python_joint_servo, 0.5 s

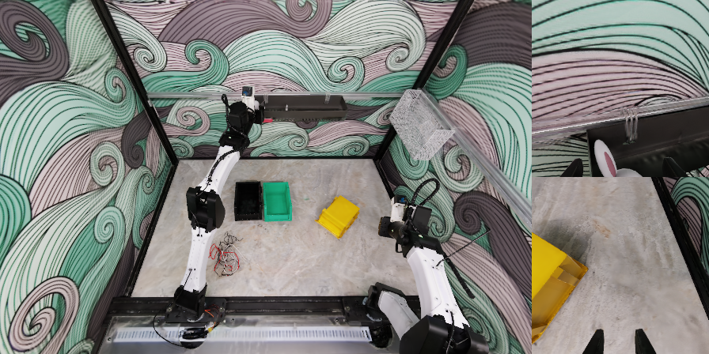R joints -20 53 36 -32 -4 -6, 258 -388 149, 65 -17 -74, -23 -97 2, 24. L joints -17 139 144 -1 0 0, 668 101 404, 96 -28 7, -28 -96 0, 59. Camera -129 61 880, 64 0 -76, 0 -100 0
right.servo_j([-0.357, 0.918, 0.631, -0.558, -0.070, -0.110])
right.gripper.move(0.024)
left.servo_j([-0.288, 2.422, 2.510, -0.018, -0.009, 0.001])
left.gripper.move(0.059)

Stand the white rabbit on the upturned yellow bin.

right.servo_j([-0.454, 0.918, 0.609, -0.458, -0.152, -0.144])
left.servo_j([-0.289, 2.429, 2.509, -0.038, -0.009, 0.002])
left.gripper.move(0.060)
